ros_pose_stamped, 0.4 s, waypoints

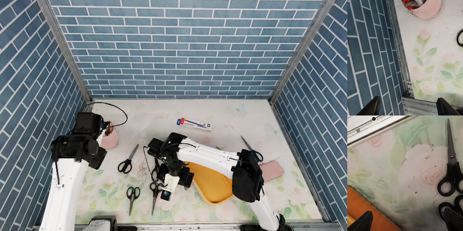R 174 52 91, -21 -5 -98, 32 94 -11, 84. L 219 377 264, 37 41 -83, -21 -84 -51, 67. Camera -118 78 887, 64 -2 -77, -1 -100 2
right_pose: {position: {x: 0.1741, y: 0.0515, z: 0.0908}, orientation: {x: -0.169, y: -0.979, z: 0.041, w: 0.103}}
right_gripper: {position: 0.0839}
left_pose: {position: {x: 0.2192, y: 0.3768, z: 0.2644}, orientation: {x: -0.946, y: 0.150, z: -0.155, w: 0.243}}
left_gripper: {position: 0.0673}

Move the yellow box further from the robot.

right_pose: {position: {x: 0.2089, y: -0.0146, z: 0.1163}, orientation: {x: -0.301, y: -0.949, z: 0.038, w: 0.084}}
right_gripper: {position: 0.0843}
left_pose: {position: {x: 0.2169, y: 0.3261, z: 0.2670}, orientation: {x: -0.956, y: 0.101, z: -0.168, w: 0.216}}
left_gripper: {position: 0.0513}
